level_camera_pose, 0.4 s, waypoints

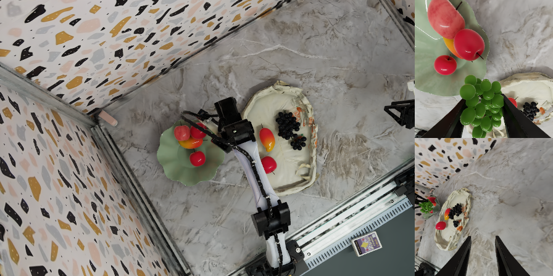R 594 1258 262, -64 64 42, 77 50 40, 38. L 61 1300 176, -13 99 9, 55 0 83, 52. Camera 1430, 0 99 13, 100 0 0
R648814315436564542577550540038 L515825294487599509555500583052

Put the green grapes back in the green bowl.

R648814315436565542577550540038 L483825279475597506571514569047
